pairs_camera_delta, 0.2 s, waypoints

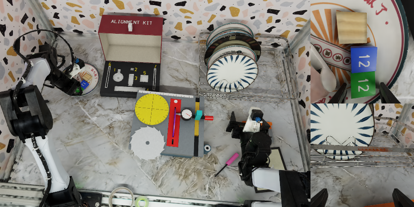R 349 49 868, 16 -74 65, 99 12 -11, 93. L -346 -59 979, 25 34 91, 82 43 -39, 48. Camera 887, 1 -43 -90

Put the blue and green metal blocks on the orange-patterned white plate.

R: position x=+0 y=+0 z=+0 rotation rx=+0.1 ry=-0.1 rz=+0.1 | L: position x=+0 y=+0 z=-3 rotation rx=-0.6 ry=+0.2 rz=-0.1 grip=+1
